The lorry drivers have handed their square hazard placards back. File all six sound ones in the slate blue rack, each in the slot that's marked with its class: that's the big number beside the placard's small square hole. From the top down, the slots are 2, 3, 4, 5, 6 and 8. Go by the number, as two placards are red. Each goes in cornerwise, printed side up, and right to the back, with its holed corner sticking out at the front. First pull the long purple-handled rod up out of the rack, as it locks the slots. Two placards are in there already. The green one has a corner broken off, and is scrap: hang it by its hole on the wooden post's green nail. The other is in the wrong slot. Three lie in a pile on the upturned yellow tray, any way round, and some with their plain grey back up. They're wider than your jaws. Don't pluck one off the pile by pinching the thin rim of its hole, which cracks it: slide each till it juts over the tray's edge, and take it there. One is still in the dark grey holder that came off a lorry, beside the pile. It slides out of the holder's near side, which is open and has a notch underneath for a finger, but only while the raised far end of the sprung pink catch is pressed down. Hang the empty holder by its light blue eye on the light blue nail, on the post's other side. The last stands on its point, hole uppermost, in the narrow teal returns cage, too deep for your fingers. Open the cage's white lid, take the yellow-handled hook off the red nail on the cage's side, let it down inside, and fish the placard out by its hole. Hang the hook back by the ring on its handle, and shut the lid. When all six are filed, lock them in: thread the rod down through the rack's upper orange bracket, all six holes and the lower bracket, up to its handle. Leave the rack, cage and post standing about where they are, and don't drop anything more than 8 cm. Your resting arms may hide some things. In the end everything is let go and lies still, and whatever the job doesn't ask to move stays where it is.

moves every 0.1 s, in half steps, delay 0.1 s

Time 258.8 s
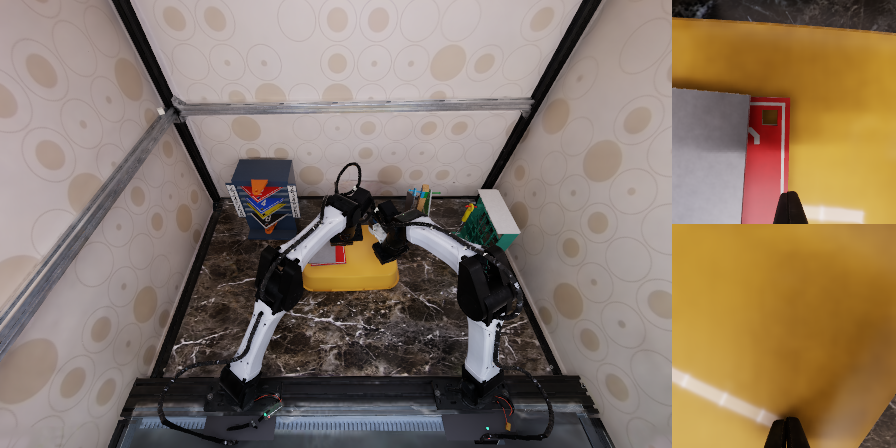C551 R536699376491598519589500545000 L504690388499595530600498509000

R504520491493500496500 L502498501
R506520490493500496500
R504520491493500496500
R505504495495502497500
R505504495495502497500
R505506495495502497500
R505506495
R505506495
R505506495
R505506495
R505506495
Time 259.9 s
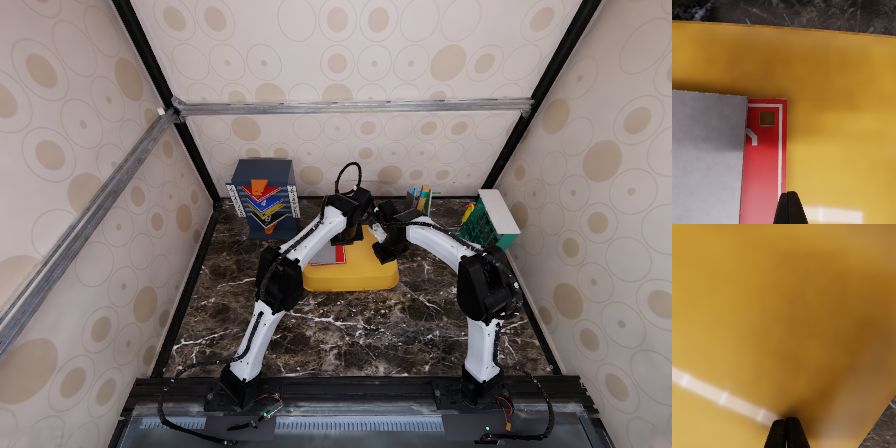C551 R536699376491598518589500545000 L505689388499595531600498509000

R505504495
R503504495
R503504495
R503504497
R503504497
R501504498
R501504496
R501504496
R501504498
R501504496
R501504496
R501504496
R499492504511508503500
R497482513524516506500
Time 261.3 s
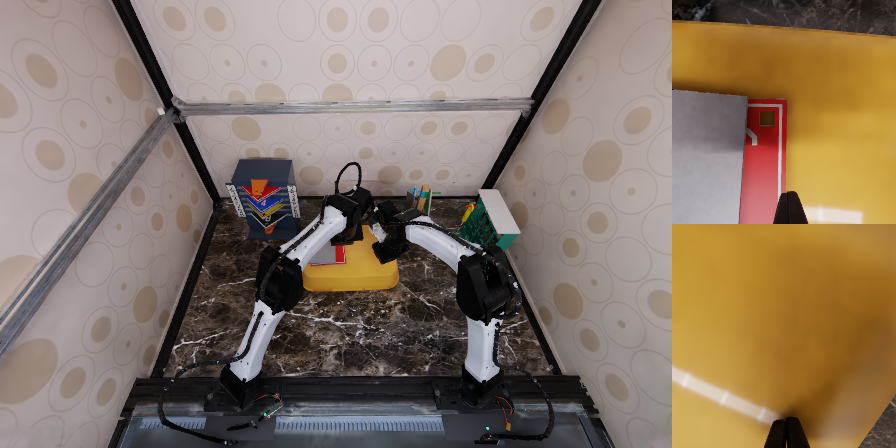C551 R536699376491598518590500543000 L505689388499595531600498509000

R498470509540526512500
R498460509554534515500
R501462504548530510500
R499466498537522509500
